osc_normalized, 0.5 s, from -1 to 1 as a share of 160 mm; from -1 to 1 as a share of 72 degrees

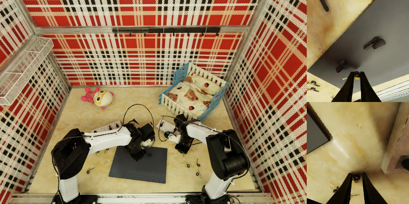R 258 -217 13, 0 0 -100, 85 -53 0, 22. L 212 36 39, 0 2 -100, -73 -68 -1, 13. Camera -118 -56 885, 64 0 -77, 0 -100 0

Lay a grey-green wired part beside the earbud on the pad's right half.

[-0.002, 0.001, 0.040, 0.000, 0.005, 0.002, 0.90, 0.000, 0.004, -0.088, 0.000, 0.000, 0.000, 0.81]
